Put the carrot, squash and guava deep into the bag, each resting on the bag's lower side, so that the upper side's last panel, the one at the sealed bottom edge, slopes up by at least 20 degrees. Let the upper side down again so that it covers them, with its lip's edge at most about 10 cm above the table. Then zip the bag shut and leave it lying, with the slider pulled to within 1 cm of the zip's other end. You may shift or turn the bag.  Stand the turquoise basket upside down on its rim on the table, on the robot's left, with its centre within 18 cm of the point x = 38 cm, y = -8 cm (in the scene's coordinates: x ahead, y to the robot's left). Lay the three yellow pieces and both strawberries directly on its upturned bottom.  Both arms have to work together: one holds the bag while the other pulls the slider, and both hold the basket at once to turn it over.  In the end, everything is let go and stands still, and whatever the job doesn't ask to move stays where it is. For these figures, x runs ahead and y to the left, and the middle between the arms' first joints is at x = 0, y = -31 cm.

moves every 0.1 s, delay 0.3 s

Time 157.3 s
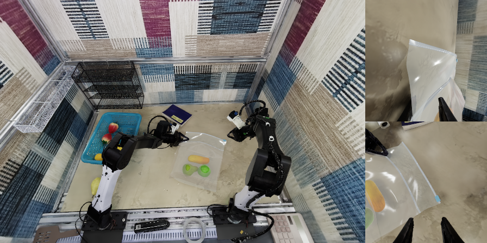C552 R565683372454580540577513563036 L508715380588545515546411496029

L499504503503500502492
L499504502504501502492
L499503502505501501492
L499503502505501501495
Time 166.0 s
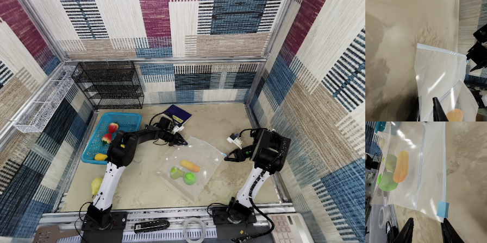C552 R559705345416554494543573553036 L507716373587545482542411479015

R492498510504501498500
R494497509504501498500
R495496508505501498500
R495496507505501498500
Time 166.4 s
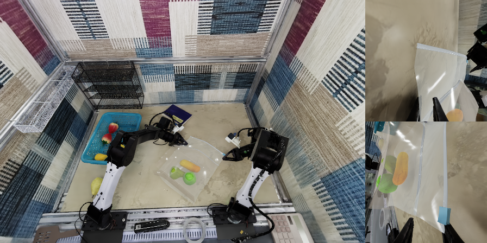C552 R557705346416554493543573552036 L506716373587545482542411479015

R496496507505500498500
R496496507505500499500
R496496506505500499500
R496496506505500499500
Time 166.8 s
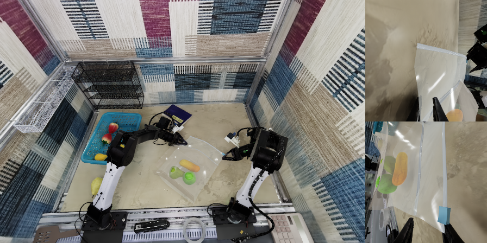C552 R556705346417555493544573552036 L506716373587545483542412479015

R497496505504500499500 L502500499
R497497503 L502500498
R498499502 L503501497
R498500501 L503501497
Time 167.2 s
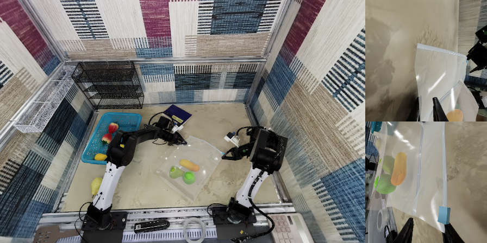C552 R556705347418557494545571554037 L505716374588545483542412479015

R498500501 L503501497
R498500501 L503501497
R499499501 L503501497
R499499501 L503501497
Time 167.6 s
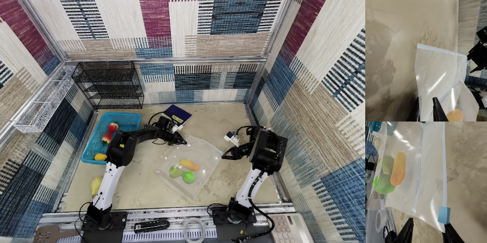C552 R556705347418557495546571554037 L505716374588545483542412479015

R499499501 L503501497
R499499501 L503501497
R499499501 L502501497
R499499501 L502501497
R496499504 L502501497
R494499506500501502500 L502500498
R492500509 L502500498
R491500511 L502500498
R490500512499501503500 L503500497
R490499514499501503500 L504500495
R491499513500501503500 L505500494
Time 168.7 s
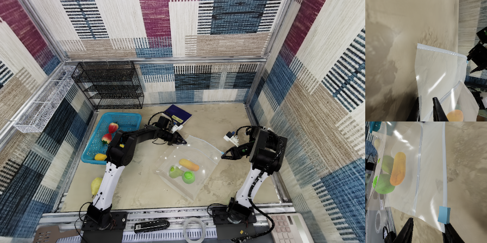C552 R555705348418558494546570554037 L505716375588546484542412479015

R492500511500501504500 L506500493
R493501509499502504500 L507500492498502500500
R493501509499502504500 L508500491498503500500
R493501509499502504500 L508500491498503500500
